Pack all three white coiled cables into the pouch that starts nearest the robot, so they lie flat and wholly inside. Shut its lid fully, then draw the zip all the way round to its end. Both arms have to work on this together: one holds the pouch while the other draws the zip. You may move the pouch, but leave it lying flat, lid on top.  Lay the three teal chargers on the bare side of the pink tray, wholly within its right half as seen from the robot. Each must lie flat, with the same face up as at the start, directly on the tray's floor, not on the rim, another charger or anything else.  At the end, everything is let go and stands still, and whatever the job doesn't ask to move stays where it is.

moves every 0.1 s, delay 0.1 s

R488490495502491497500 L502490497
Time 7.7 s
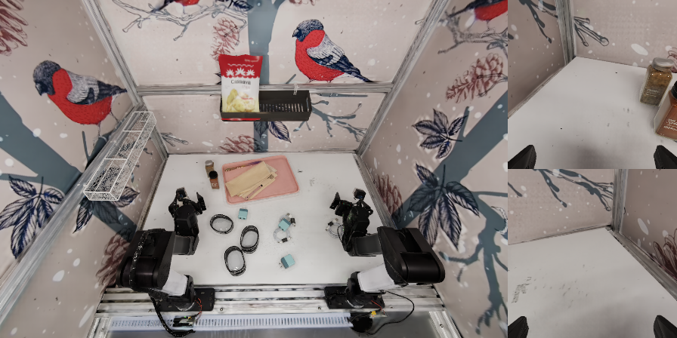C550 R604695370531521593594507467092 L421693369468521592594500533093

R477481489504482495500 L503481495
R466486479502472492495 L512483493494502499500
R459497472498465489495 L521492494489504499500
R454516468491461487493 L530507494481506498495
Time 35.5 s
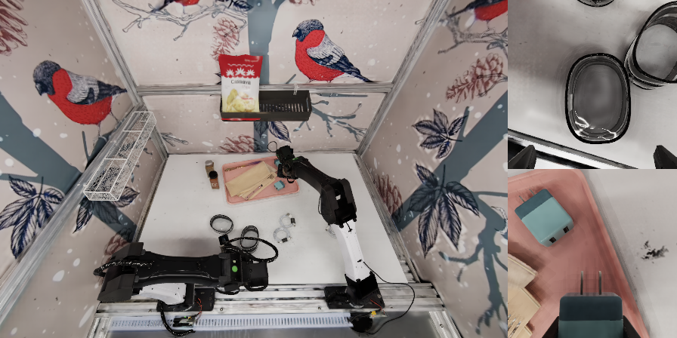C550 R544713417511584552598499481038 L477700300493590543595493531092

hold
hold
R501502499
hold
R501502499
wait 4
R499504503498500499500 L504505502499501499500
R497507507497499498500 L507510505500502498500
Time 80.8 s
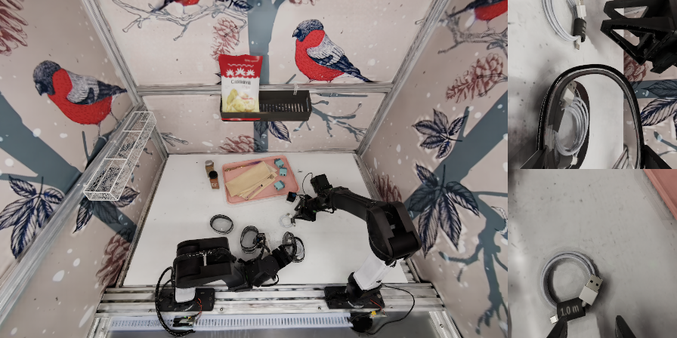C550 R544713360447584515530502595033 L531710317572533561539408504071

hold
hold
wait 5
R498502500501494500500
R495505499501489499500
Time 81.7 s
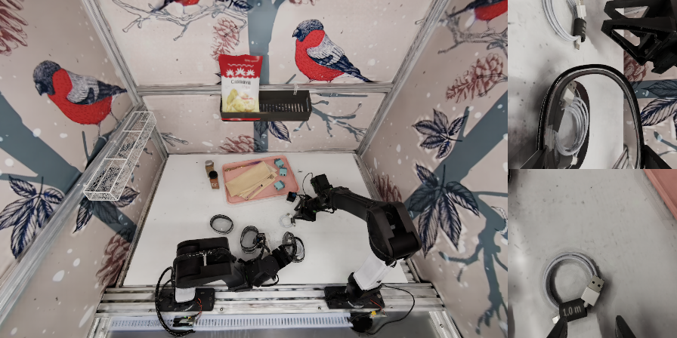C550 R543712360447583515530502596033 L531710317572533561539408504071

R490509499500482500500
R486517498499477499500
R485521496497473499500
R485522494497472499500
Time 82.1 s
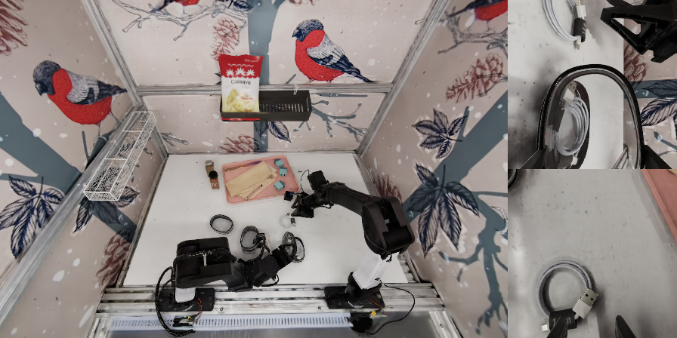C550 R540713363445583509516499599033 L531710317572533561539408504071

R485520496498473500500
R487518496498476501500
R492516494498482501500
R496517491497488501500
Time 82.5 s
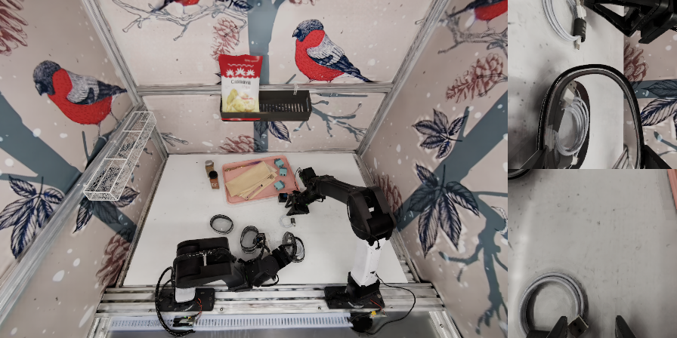C550 R534716366445583498492498600033 L531710317572533561539408504071

R499518489496493500500
R499519490495495500500
R499520490495497500500
R500520490495497500500
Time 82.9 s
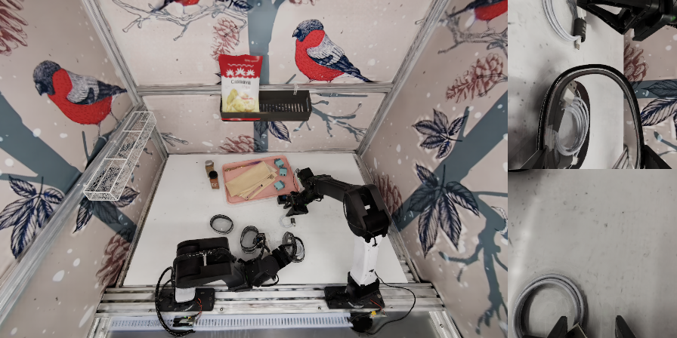C550 R533719365445583494486498599033 L531710317572533561539408504071

R500520491496498500500
R500520491496498500500
R500519490496498500500
R501518489495498500500
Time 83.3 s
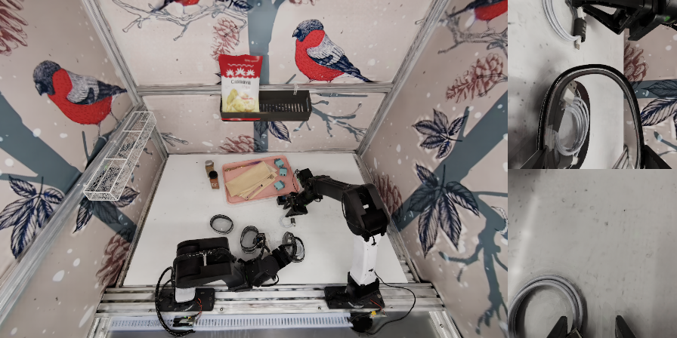C550 R533720366445583494486497599033 L531710317572534561539408504071

R501517489495498500495
R501516489495498500495
R502516489495498500492
R502514490496498499492
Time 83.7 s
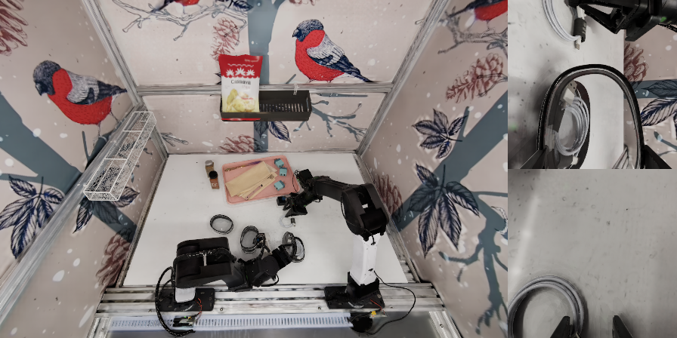C550 R533721365444582492485499599027 L531710317572534561539408504071

R503511493497499498492
R503511495498499498492
R504510496498500497492
R505509497499500497492
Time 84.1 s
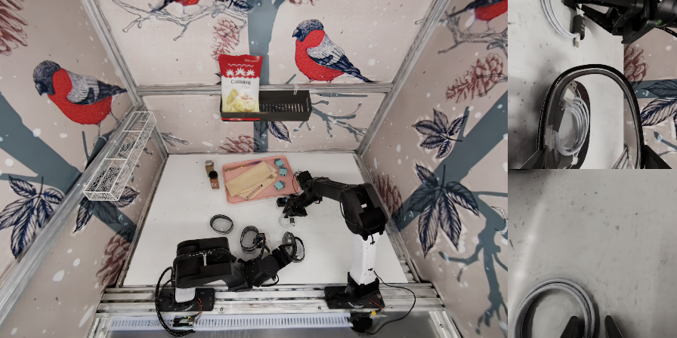C550 R532722364442581490484500599016 L531710317572534561539408504071

R505506499499501496494
R505506499500501496495
R505505499500501496495
R505505499500501496495
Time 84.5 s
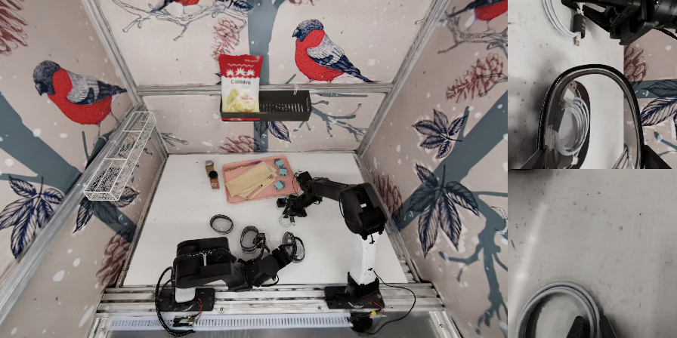C550 R532722363442581490484501599010 L531710317572534561539408504071

R505505499500501496495
R505505500500501496506
R505505500500501496500
R505505500500501496500
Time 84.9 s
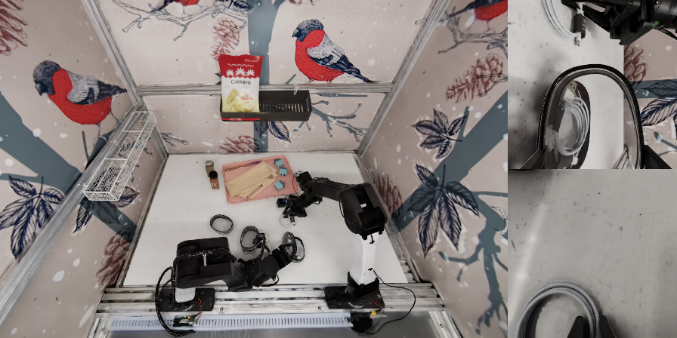C550 R532722363442581490484501599010 L531710317572534561539408504071

R505505500500501496500
R505505500500501496500
R504487501502501497500
R504468502504501498500
R508452499507503499500
R511436496510505501500
R520440483510508505500
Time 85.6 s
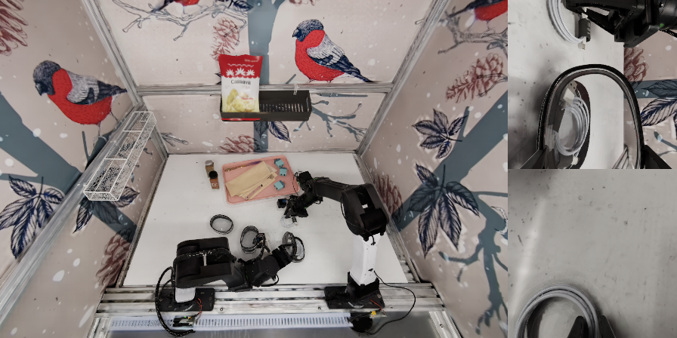C550 R534720362445583491484500599009 L531710317572534561539408504071

R529453469507511507500
R538473458502514507500
R538482457502515508500
R535487460501515508500
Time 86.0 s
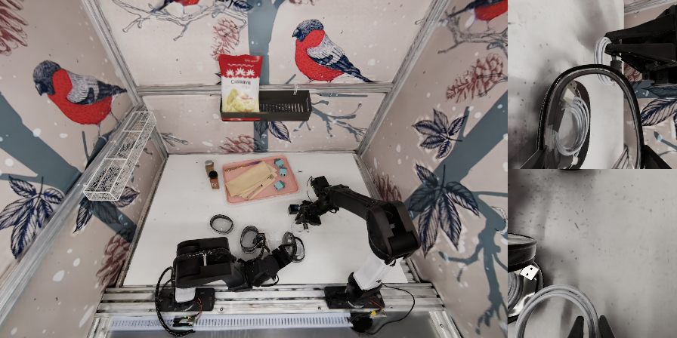C550 R545712348445583498493498600009 L531710317572534561539408504071

R533490461501515509500
R525491470500513509500
R518493476499510508500
R505488490501505508500
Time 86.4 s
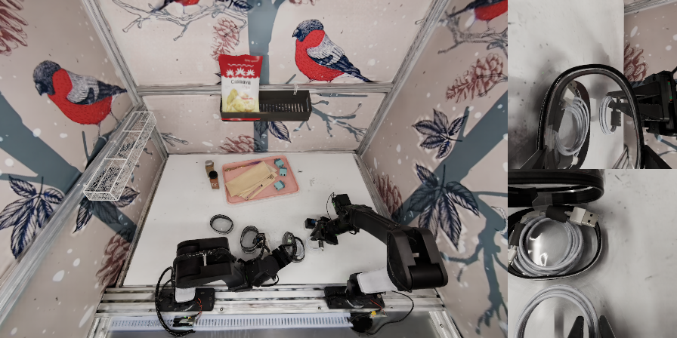C550 R560716332444583503512505599009 L531710317572534561539408504071

R498484499503502507500
R494482504505500507500
R493481505505500507500
R494481505505501507500
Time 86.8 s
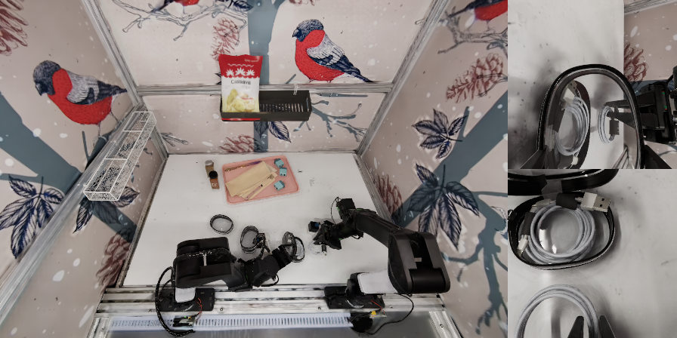C550 R560717330443582502512506599009 L531710317572534561539408504071

R494481505505501507500
R495484505504501506500
R496489504503500504500
R497494504
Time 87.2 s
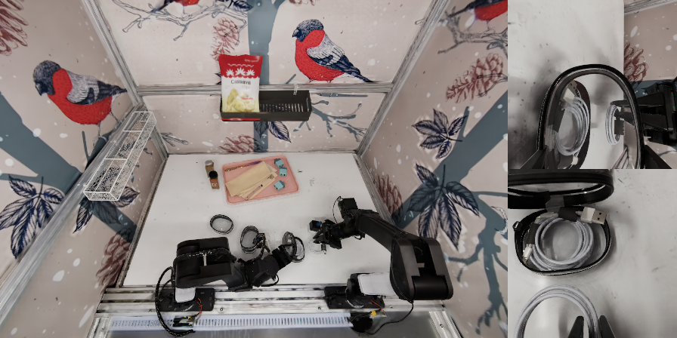C550 R559714330440580505513504599009 L531710317572534561539408504071

R499496504
R500497505
R500498503
hold
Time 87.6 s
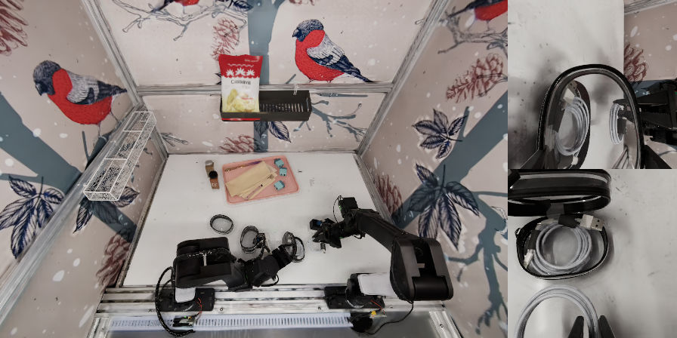C550 R559712331438579506512503599009 L531710317572534561539408504071

hold
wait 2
R494501503500501500500
R488502505500503501500
R477503505501502502500
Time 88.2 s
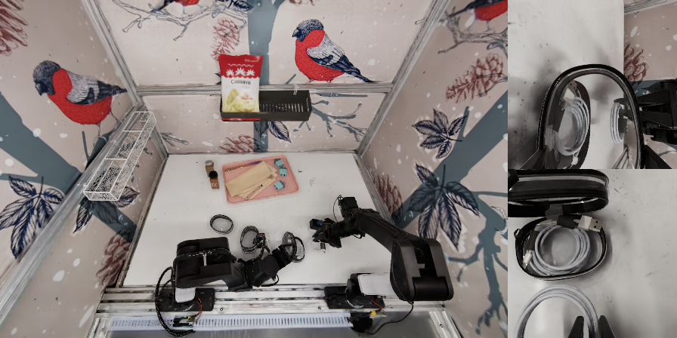C550 R558712331438578506513503599009 L531710317572534561539408504071

R468505503501502503500
R463507500500502504500
R465508499499502504500
R476506503499504503500
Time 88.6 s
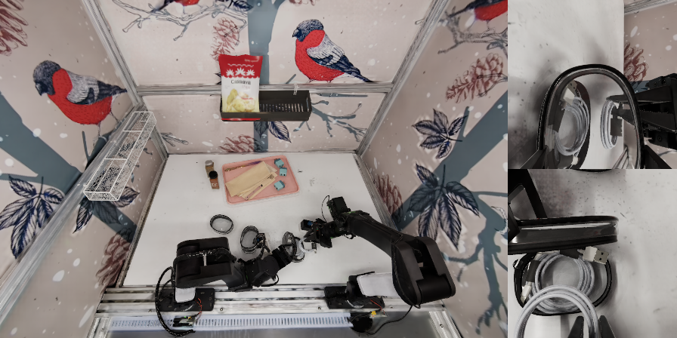C550 R546713331436577504509502600009 L531710317572534561539408504071

R480507503500503503500
R482510501499503502500
R483512498
R489515498498502500500
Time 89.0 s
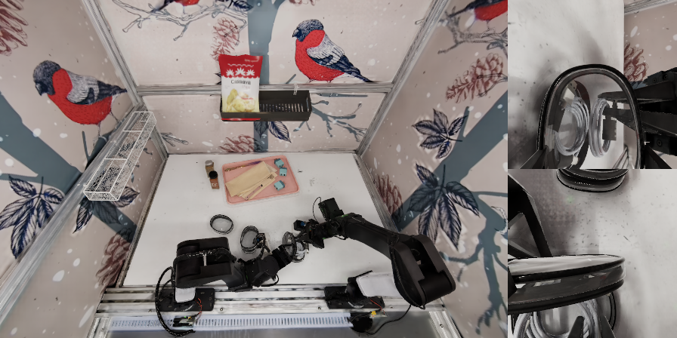C550 R540713330434575504509502600009 L531710317572534561539408504071

R496517500
R499518500498502499500
R503516500499502497500
R505514501499502496500
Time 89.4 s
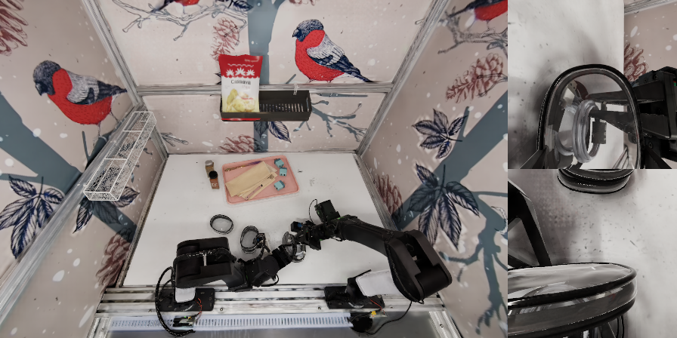C550 R539715330433574503509504599009 L531710317572534561539408504071

R506512500500502496500
R505513500500502492500
R504513499500502489500
R502513499500501488500
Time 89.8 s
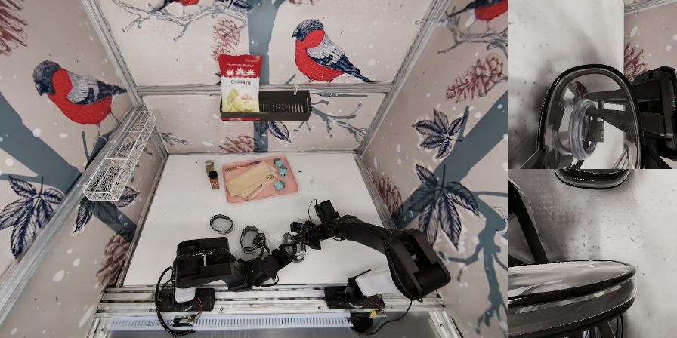C550 R539716330435576504510503599009 L531710317572534561539408504071

R501510501501501489500
R502507504501502492500
R503507505501503494500
R504507504500503496514
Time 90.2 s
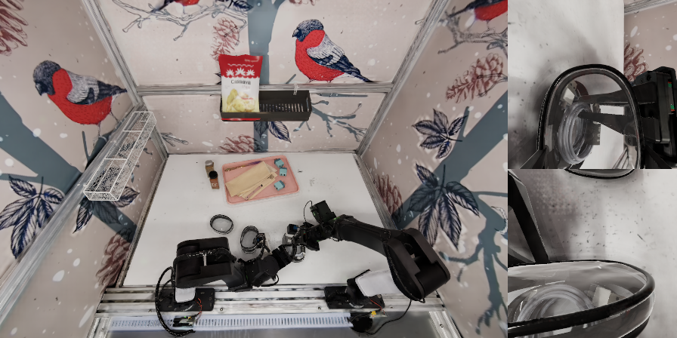C550 R539718330440580504508502600009 L531710317572534561539408504071

R503507503500502496507
R502506502500502497500
R502505502500502497500
R501503502
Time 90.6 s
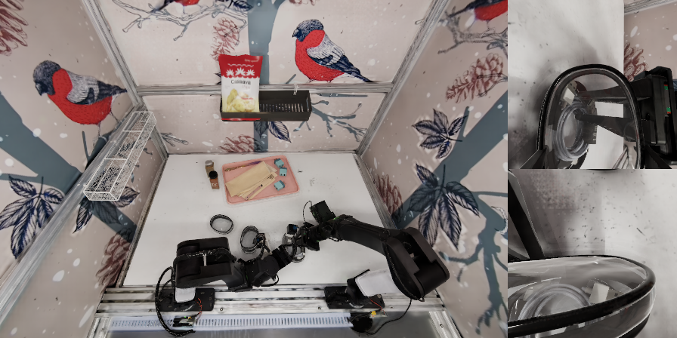C550 R540719330443582504510502599017 L531710317572534561539408504071

R501502501
hold
hold
hold
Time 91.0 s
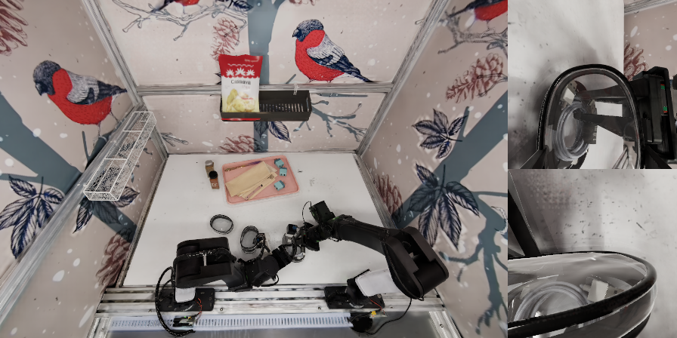C550 R540719330444583504511502599017 L531710317572534561539408504071

R499494499501499502500
R499487498501498503500
R502482497501497504500
R506476496500496505500
R518477497499498504500
R530480498498500503500
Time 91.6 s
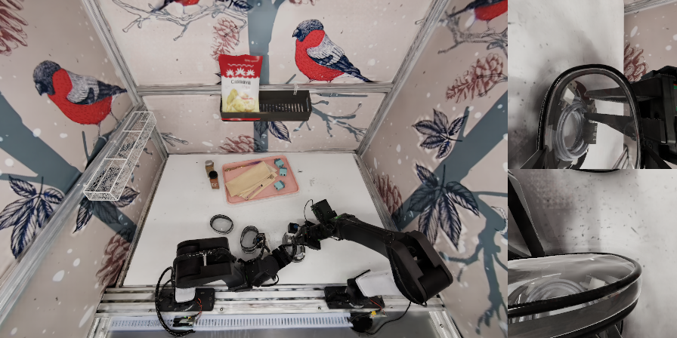C550 R542715331443582506511501599017 L531710317572534561539408504071

R534485497494505501500 L498505500499500506500
R531487495490509500500 L496511500499500513500
R527489494484520498506 L497510500498500519500
R526490495478530497506 L497509499499501524500
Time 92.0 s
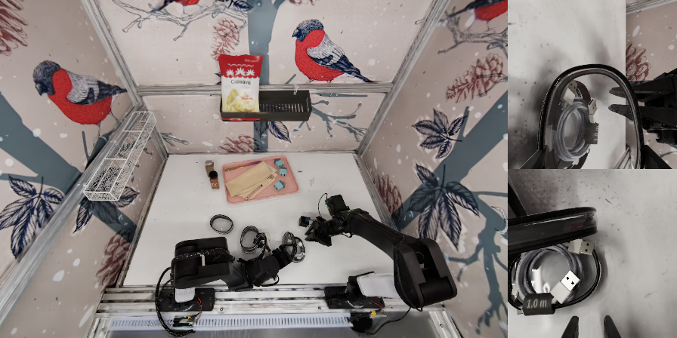C550 R553712333445583508524507597018 L531710317570538561544410505071

R525491496475538495510 L498508499499501527500
R525493498473543493506 L498507499500501529500
R525494499472546492509 L499506500500502531500
R526495501471548491506 L499504500501503531500
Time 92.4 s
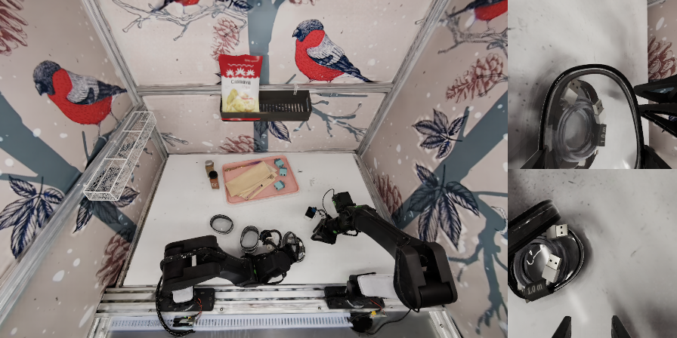C550 R560710333451587508554523581029 L533710317562551560560421506071

R523496503470549490509 L499504501501505531500
R518499503469549489506 L500503501502506530500
R510501502467546485518 L503503503503509529500
R504501502466543481516 L505504504503511529500
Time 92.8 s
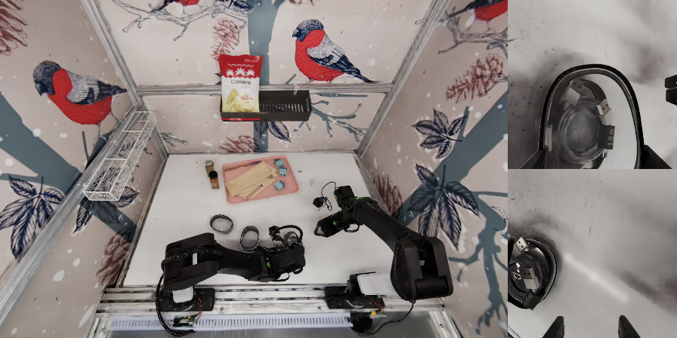C550 R566709336463593503585533540042 L534710318547567557580440504071

R491500507465538478526 L507503506504513527500
R485500510465535475518 L509501507504515525500
R482501513467531475524 L509500509505517522500
R483502513469529476515 L509499512505518519500
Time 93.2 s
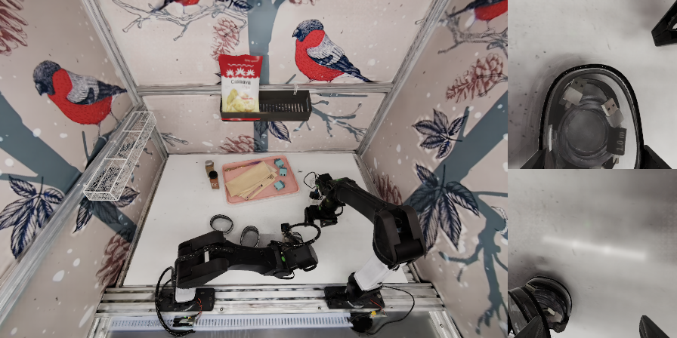C550 R560709342479596483598522501074 L537711318535577553592463492071

R490501506474524480515 L509499513506519517500
R495499500479518484507 L511499514506520515500
R503496490484512488500 L512498514507520513500
R507495486489507492500 L513496514507519511500
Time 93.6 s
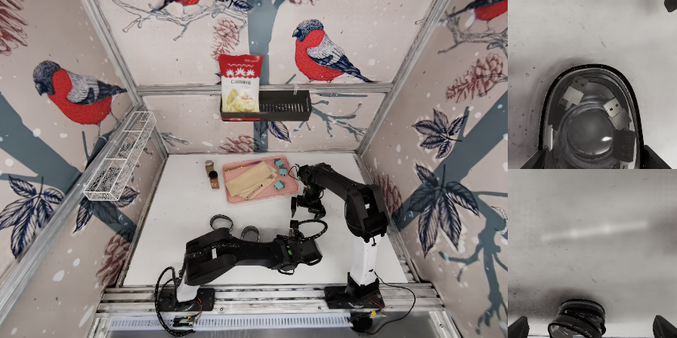C550 R553710350488594468597505477091 L538713321530582550595480476071

R509495484491503494500 L514496513507518509500
R508496486493501495500 L514496513506517508500
R508497488494500496500 L513496513506515507500
R507497490495500497500 L512497512506514507500
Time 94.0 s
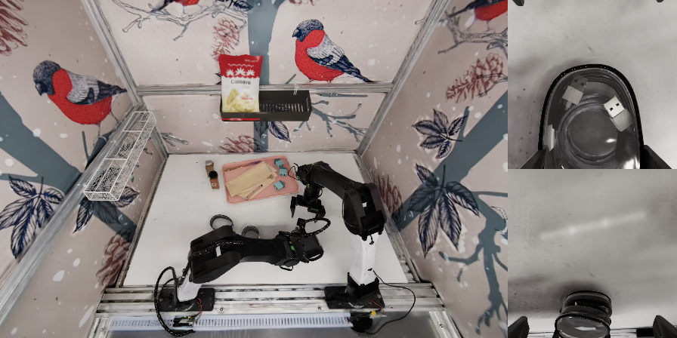C550 R554709348490593463596500472091 L539714324529583548591492458071

R505498492496500497500 L512497510506511506500
R504499494497500498500 L512498509506509505500
R503500497 L510497508505506503500
L508496507504503501500
